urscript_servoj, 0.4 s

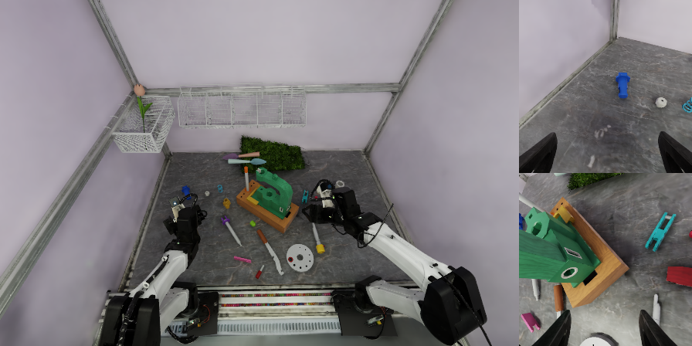R joints 22 66 41 -19 -15 22, 294 -149 140, 55 48 -69, 22 -88 -43, 60. L joints -9 58 18 11 -31 -16, 307 363 129, 79 44 -42, 49 -87 1, 91. Camera -113 59 888, 63 -1 -78, -2 -100 0
servoj([0.3896, 1.1551, 0.7081, -0.3300, -0.2565, 0.3754]) # right
rq_move(88) # right
servoj([-0.1597, 1.0057, 0.3195, 0.1990, -0.5390, -0.2834]) # left
rq_move(0) # left

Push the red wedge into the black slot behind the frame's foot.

servoj([0.3340, 1.1808, 0.7896, -0.5180, -0.2285, 0.6590]) # right
rq_move(87) # right
